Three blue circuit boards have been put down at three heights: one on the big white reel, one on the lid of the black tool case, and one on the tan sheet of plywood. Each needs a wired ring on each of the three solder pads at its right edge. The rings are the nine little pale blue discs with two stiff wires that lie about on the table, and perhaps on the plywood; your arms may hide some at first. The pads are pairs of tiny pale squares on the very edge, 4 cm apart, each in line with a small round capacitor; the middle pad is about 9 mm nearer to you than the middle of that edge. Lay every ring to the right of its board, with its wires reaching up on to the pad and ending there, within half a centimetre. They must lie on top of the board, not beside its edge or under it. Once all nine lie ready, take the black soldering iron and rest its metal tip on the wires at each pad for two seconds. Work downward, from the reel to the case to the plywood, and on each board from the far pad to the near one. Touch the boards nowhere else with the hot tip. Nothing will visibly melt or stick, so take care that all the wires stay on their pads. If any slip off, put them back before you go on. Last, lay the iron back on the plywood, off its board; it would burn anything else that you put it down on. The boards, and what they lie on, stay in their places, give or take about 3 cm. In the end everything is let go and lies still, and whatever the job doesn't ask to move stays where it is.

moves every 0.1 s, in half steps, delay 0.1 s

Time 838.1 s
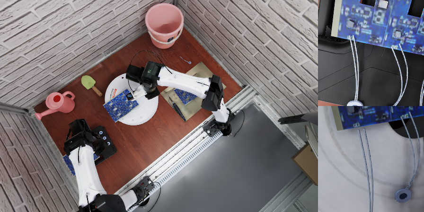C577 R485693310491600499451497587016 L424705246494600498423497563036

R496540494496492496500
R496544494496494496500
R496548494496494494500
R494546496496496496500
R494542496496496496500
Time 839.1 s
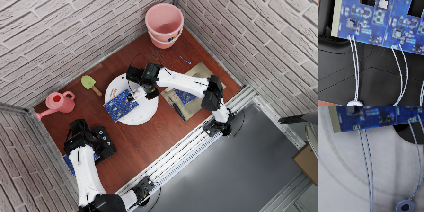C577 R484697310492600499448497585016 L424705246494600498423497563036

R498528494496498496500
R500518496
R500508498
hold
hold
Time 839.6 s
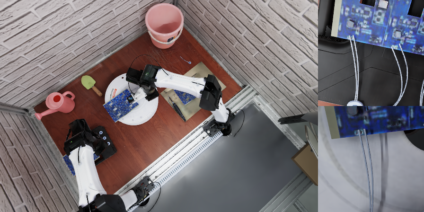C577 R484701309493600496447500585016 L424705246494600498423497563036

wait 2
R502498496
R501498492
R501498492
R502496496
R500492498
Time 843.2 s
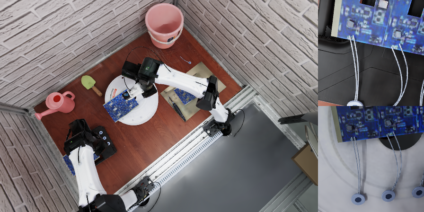C577 R480687310488599498447495585036 L424705246494600498423497563036

R494536500497500490500
R496538500497500490500
R496538500497500490500
R496538500497500490500
R496534500497500492500
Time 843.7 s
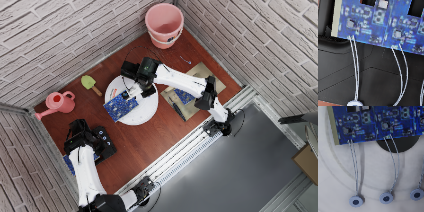C577 R480688310489599498447496585036 L424705246494600498423497563036

R498520500
hold
hold
hold
R522502520500510500500
R541506543500520498500
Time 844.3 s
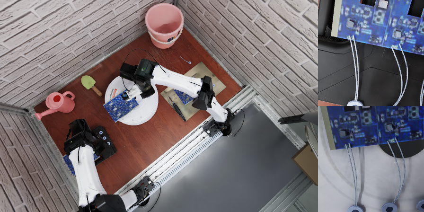C577 R479692310493600496447499585036 L424705246494600498423497563036

R539500539500518500500
R542484555502524506500
R544476557505526508500
R557480560504530506500
R561484568504532504500
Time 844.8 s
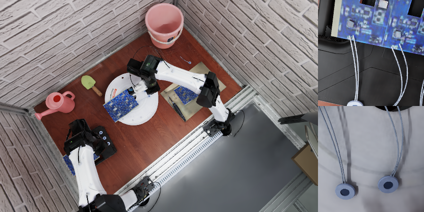C577 R487696316497600495457503590036 L424705246494600498423497563036

R563490570504534504500
R563492568504534502500
R563496566504532502500
R561496566504532502500
R563498566506532502500
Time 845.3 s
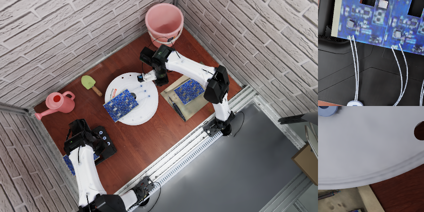C577 R500698329498600495479505598036 L424705246494600498423497563036

R563498566506532502500
R565498565506532502500
R565498565506532502500
R565500565508532501500
R565500563508532499500
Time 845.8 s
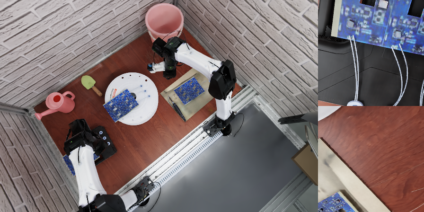C577 R512702341500600494500506600036 L424705246494600498423497563036

R565500563508532499500
R567500563508532499500
R569504563506532500500
R569506561506532498500
R569508561506532498500
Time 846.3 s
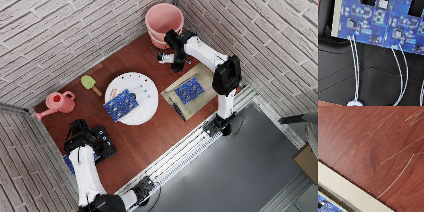C577 R524705353500600496522504598036 L424705246494600498423497563036

R569514561504532496500
R569520561504532496500
R569526563502532494500
R567526563502532496500
R561520562504528496500
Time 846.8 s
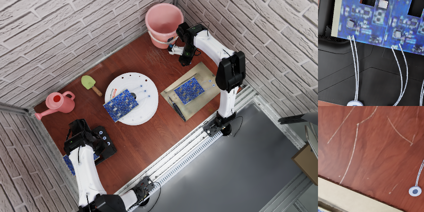C577 R537707364501600497542503591036 L424705246494600498423497563036

R546512549506522498500
R537508543506518498500
R531508538504516498500
R531510536504516498500
R526510528504512498500
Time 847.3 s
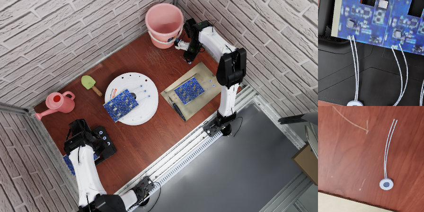C577 R544710372502600498553501585036 L424705246494600498423497563036

R519514519502508498500
R513516515
R513522513
R513524511
R515526509
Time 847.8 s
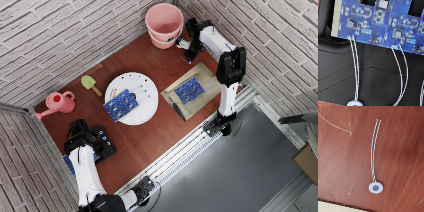C577 R546712374501600498556500583036 L424705246494600498423497563036

R516530505
R516526503
R516520503
R514514503
R514512503
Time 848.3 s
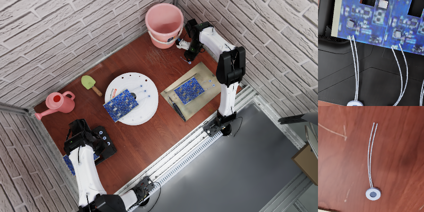C577 R546714375501600499556500583036 L424705246494600498423497563036

R516512501
R514512501
R510508499
R502504500
hold
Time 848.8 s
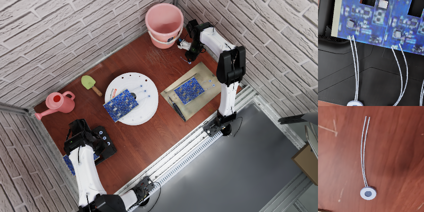C577 R548716375502600498557500582036 L424705246494600498423497563036

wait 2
R498518498
R496532496
R494542496
R492530501
R492522507
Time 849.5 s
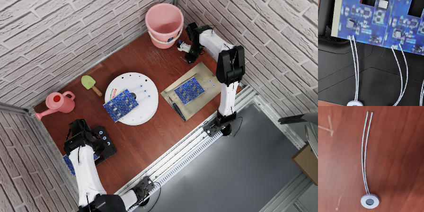C577 R548721374503600497557501582036 L424705246494600498423497563036

R492516507
R494514504
R494514502
R496514500
R496512500
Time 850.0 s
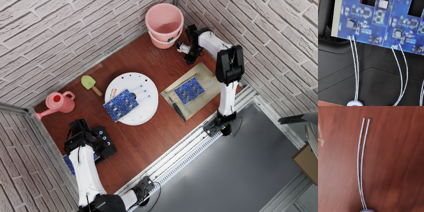C577 R548724375503600498557500582036 L424705246494600498423497563036

R496512500
R494512502
R494516500
R496512498
R496508498
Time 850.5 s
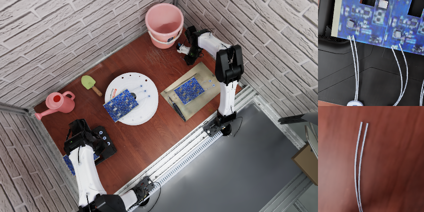C577 R548726375503600498557500582036 L424705246494600498423497563036

R496506498
R496506498
R496506498
R496506498
R496506498
R496506498
R496506498
R498506496
R498506496
R498506496
R498506496
R498506496500502500485
R498506496500502500485
R498500496498500500491
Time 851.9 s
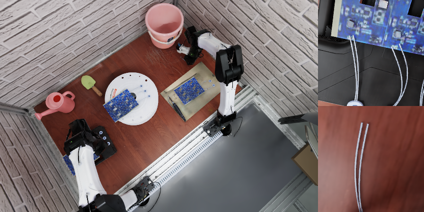C577 R548727375503600499557499582025 L424705246494600498423497563036

R498502496
R500502496
hold
R498502498500500500490
R498502498500500500490
R498502498500500500495
R500502496498500500495
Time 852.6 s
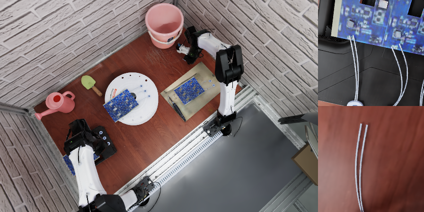C577 R548727375503600499557499582016 L424705246494600498423497563036

R500502496498500500495
R500502496498500500506
R500478496
R500454496
R500454498
R498456500
R496460504
R497462508
R495462510
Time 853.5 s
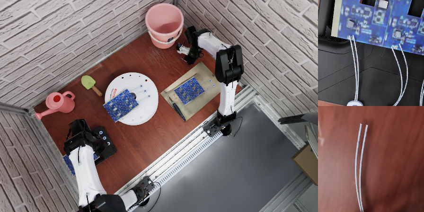C577 R548726374504600496557501582016 L424705246494600498423497563036

R495462510506500502500
R495466510506500502500
R496474504
R498478502
R498482502
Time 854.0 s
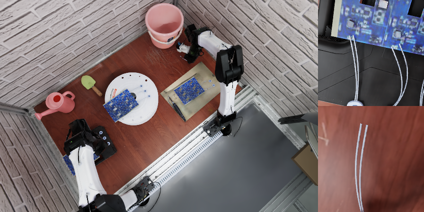C577 R548723374503600497557501582016 L424705246494600498423497563036

R498488504
R500496504
hold
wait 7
R515502489500484502500
R532500478498470502500
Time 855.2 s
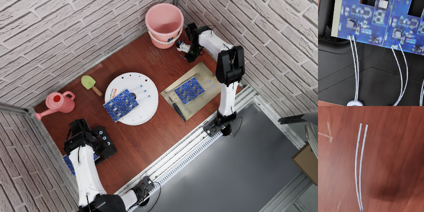C577 R548721375503600499557499582016 L424705246494600498423497563036

R543498463498454504500
R547494462498446504500
R545496463500442506500
R539500463499440508500
R539504459499438508500
